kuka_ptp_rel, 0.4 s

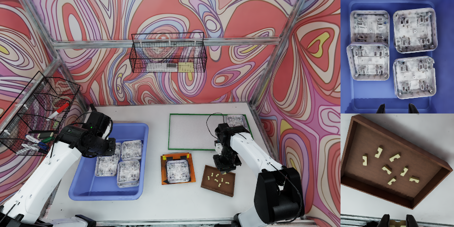R joints 9 89 66 -76 0 1, 226 -270 107, -14 -3 -99, 13 -99 1, 16. L joints -20 77 81 -73 -7 -18, 275 226 229, 36 0 -93, 1 -100 1, 23. Camera -100 -44 873, 66 1 -75, -1 -100 -3

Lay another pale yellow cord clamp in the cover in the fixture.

R: PTP_REL {A1 18.43, A2 6.92, A3 3.52, A4 8.49, A5 -3.40, A6 22.09}
R: GRIP(11.4)
L: PTP_REL {A1 0.14, A2 -5.24, A3 -25.36, A4 24.24, A5 0.09, A6 -3.84}
L: GRIP(23.8)
